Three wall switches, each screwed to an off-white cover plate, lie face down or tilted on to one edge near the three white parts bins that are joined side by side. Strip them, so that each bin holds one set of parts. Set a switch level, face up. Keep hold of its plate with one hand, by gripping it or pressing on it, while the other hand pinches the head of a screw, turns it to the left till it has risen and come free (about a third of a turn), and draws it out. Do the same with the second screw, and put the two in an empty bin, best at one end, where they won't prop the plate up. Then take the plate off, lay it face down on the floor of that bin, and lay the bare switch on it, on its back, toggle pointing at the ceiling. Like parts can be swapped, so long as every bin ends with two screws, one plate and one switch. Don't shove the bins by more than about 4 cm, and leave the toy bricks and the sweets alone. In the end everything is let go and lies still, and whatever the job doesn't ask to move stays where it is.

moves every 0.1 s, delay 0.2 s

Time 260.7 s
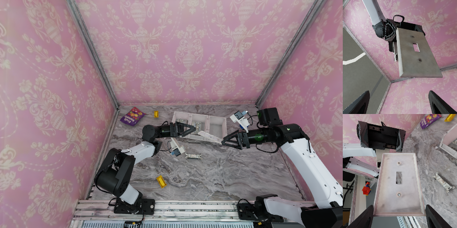C549 R552648336412545514544565562070 L522640348597476494524585548080

R511525534499517488490 L496513524477493501500
R512526537500518486490 L496514526475493501500
R510522532500516488490 L496514522478494501500
R510524534500517487490 L496514523477493501500
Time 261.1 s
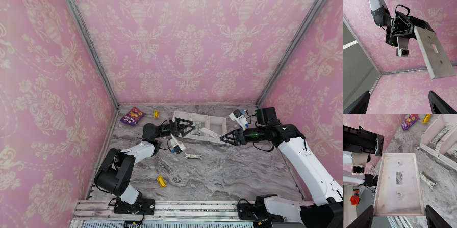C549 R555655345421556526560561552070 L521641353597476504522592532080

R511525536500518486490 L495515525475493500500
R509520531501516488490 L495514521479493500500
R511523534501517488490 L493513522478493500500
R513524536502519486490 L493515524476492500500
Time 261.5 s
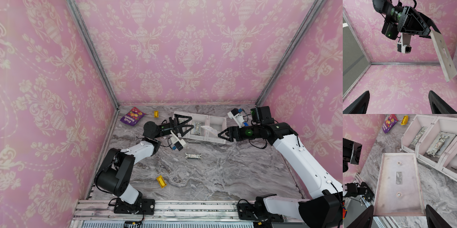C549 R557663354433566535574554541070 L521643359596477514521597514080

R511520532502516489490 L493513520480493500500
R512522534502518487490 L492513521479493499500
R513522537502519486490 L491512521478492498500
R511517532502517488490 L492510518482493498500
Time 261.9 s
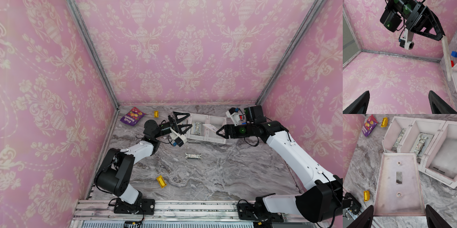C549 R560670361446573542584545529070 L519646364595481525520598496080

R513518535503518488490 L491511519481493498500
R514515539504520487490 L490512520480492497500
R511509535505517489490 L491510517483493498500
R511510538505518488490 L490511518481492498500
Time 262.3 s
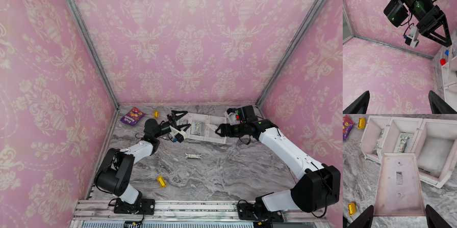C549 R564680369463581545593534515070 L517649370593485535523595480080

R513510541506519487490 L489513519480492497500
R511505537507517489490 L490510516483493497500
R513509538506518488490 L488510517483492497500
R514510539506520486490 L487512518481491496500
